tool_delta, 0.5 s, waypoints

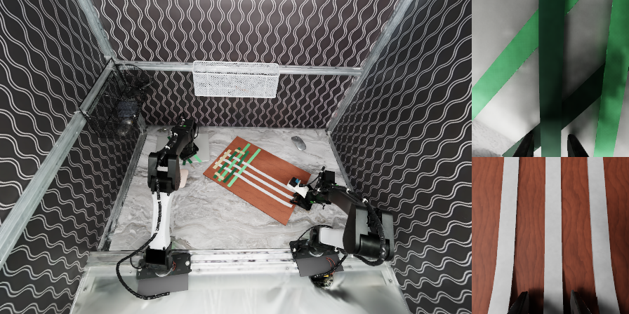R 318 859 402, -48 82 31, 56 2 83, 34. L -224 856 627, -17 97 17, 74 1 67, 29. Camera 885, 4 80 60, 100 -4 0

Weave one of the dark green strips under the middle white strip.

R500500500500500500501 L500501502500501500478
